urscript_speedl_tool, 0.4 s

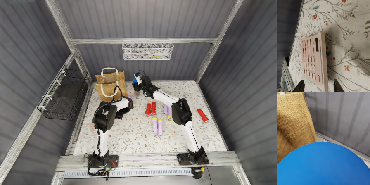R -31 723 685, -53 41 75, 82 0 57, 63. L -242 836 412, -78 62 -6, 56 73 39, 37. Camera 903, -1 78 62, 100 1 0

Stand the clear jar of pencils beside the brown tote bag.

speedl(in_tool([-0.004, -0.002, 0.005, -0.01, 0.01, 0.00]), a=5) # right
rq_move(193) # right
speedl(in_tool([0.000, -0.002, 0.000, 0.02, 0.01, 0.01]), a=5) # left
rq_move(154) # left
